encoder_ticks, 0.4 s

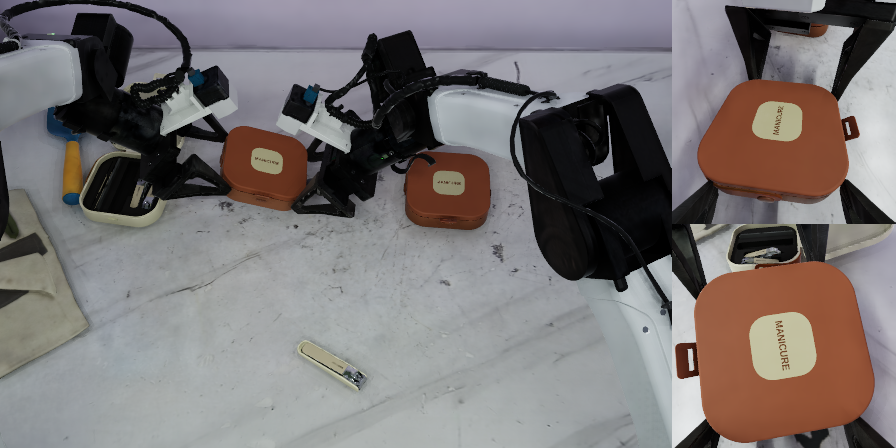R joints 26 140 108 -26 -41 -43, 458 44 37, 5 76 -65, 99 -13 -8, 85. L joints -3 129 97 -46 46 73, 459 153 72, 10 -74 -67, -99 -14 1, 85. Camera -119 -3 724, 59 1 -80, 1 -100 -1
2348,3645,3275,1748,1578,1562,85,2011,3513,3155,1523,2577,2875,85

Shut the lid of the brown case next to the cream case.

2289,3511,3214,1666,1527,1455,84,1920,3496,3170,1623,2640,2766,84
